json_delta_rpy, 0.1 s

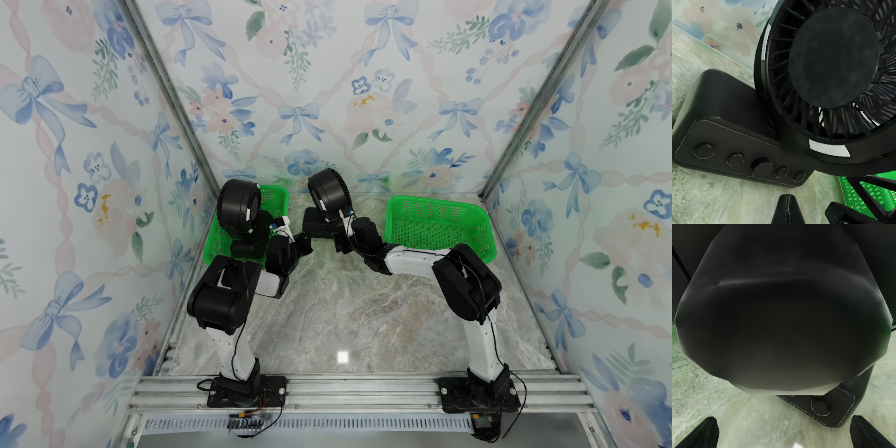R 471 47 109, 77 42 -48, 47 -88 -1, 77. L 449 166 126, 89 -41 -22, -15 -71 69, 0. Camera -114 76 882, 63 0 -78, 0 -100 0

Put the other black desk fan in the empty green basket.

{"right": {"position": {"x": 6.1, "y": 3.1, "z": 4.1}, "grip": 0.82}, "left": {"position": {"x": -0.1, "y": 0.2, "z": 0.3}, "rotation": {"roll": 0.0, "pitch": 0.0, "yaw": -0.3}}}
